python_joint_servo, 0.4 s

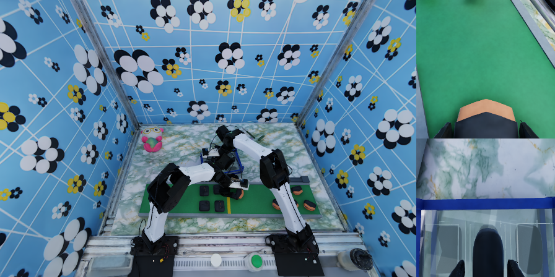R joints 32 139 121 -61 -28 -65, 398 32 56, -10 48 -87, 99 16 -2, 39. L joints -46 114 72 -25 40 57, 220 -79 53, -27 -65 -71, -93 38 1, 63. Camera -112 64 893, 63 0 -77, -1 -100 -1
right.servo_j([0.562, 2.435, 2.112, -1.059, -0.482, -1.135])
right.gripper.move(0.039)
left.servo_j([-0.795, 1.996, 1.262, -0.430, 0.697, 1.000])
left.gripper.move(0.063)

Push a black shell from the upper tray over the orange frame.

right.servo_j([0.560, 2.437, 2.140, -1.083, -0.476, -1.139])
right.gripper.move(0.038)
